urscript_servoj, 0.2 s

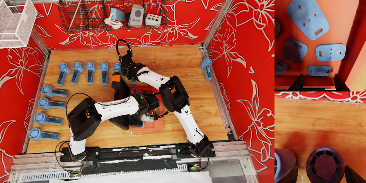R joints 39 139 112 -23 22 25, 515 30 56, 70 7 -71, 11 -99 1, 78. L joints -62 112 79 -63 -4 29, 163 15 35, 1 13 -99, -100 2 -1, 52. Camera -103 5 888, 47 -1 -88, -3 -100 0
servoj([0.6883, 2.4303, 1.9630, -0.4076, 0.3866, 0.4321]) # right
rq_move(47) # right
servoj([-1.0902, 1.9587, 1.3798, -1.1065, -0.0716, 0.5066]) # left
rq_move(116) # left

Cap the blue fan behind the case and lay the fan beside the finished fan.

servoj([0.6715, 2.4557, 1.9758, -0.3690, 0.3651, 0.4238]) # right
rq_move(51) # right
servoj([-1.0896, 1.9765, 1.3663, -1.0749, -0.0712, 0.4991]) # left
rq_move(117) # left
